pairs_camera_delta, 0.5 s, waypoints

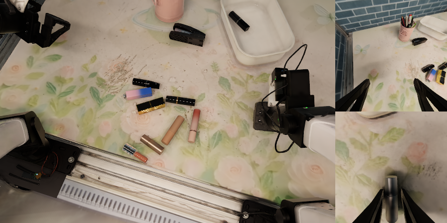R 257 11 737, 5 -4 100, 100 8 -5, 38. L -271 -218 652, 48 -31 82, 80 55 -26, 92. Camera 694, 0 -40 -91

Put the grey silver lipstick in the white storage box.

R: position x=+3 y=+4 z=+6 rotation rx=-1.1 ry=+0.0 rz=+0.4 grip=-1 | L: position x=+0 y=+0 z=+0 rotation rx=+0.0 ry=+0.2 rz=+0.2 grip=+1
